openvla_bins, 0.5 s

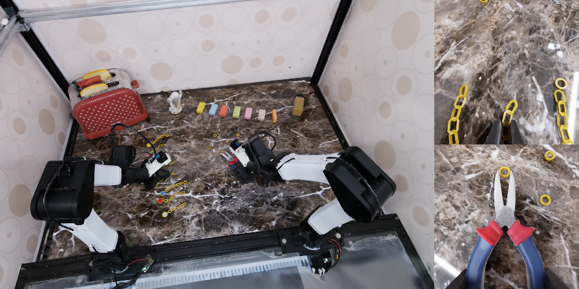R 93 91 942, -34 12 93, 76 -54 35, 65. L -194 114 955, 69 6 72, 46 73 -50, 9. Camera 859, -2 -57 -82

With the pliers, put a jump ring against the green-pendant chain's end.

129 128 128 127 128 129 66 128 128 128 128 128 128 21
